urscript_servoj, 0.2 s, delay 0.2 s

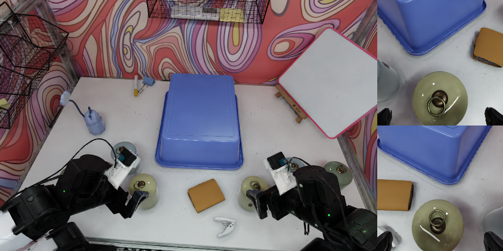R joints 35 26 28 -43 3 1, 175 -192 139, 65 40 -65, 53 -85 1, 93. L joints -41 28 27 -40 -2 0, 164 165 131, 58 -47 -67, -64 -77 0, 93. Camera -123 -3 736, 64 4 -77, 6 -100 0
servoj([0.6092, 0.4523, 0.4875, -0.7533, 0.0458, 0.0104]) # right
rq_move(2) # right
servoj([-0.7115, 0.4966, 0.4724, -0.7037, -0.0275, -0.0018]) # left
rq_move(1) # left

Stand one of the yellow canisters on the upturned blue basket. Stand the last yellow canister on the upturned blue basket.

servoj([0.5901, 0.5436, 0.2710, -0.4337, 0.0215, -0.0061]) # right
rq_move(0) # right
servoj([-0.6908, 0.5973, 0.2773, -0.3850, -0.0091, 0.0107]) # left
